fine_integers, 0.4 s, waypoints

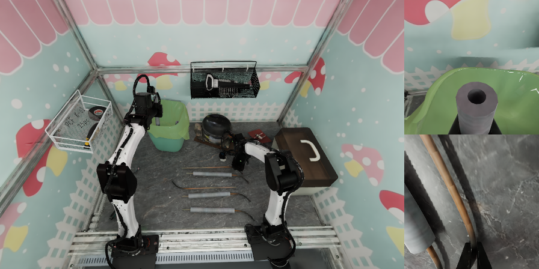R 348 -221 18, 2 9 -100, 91 -41 -2, 5. L 594 209 309, 89 -11 -44, -14 -99 -3, 18. Camera -108 29 908, 63 -6 -77, -8 -100 2
34785,-22062,1841,-25861,-16661,-1031,493,59381,20861,30942,26181,-2057,16405,1845

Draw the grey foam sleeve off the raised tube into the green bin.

34789,-22061,1845,-25870,-16663,-1045,2226,59343,20867,30782,26233,-2063,16330,5238
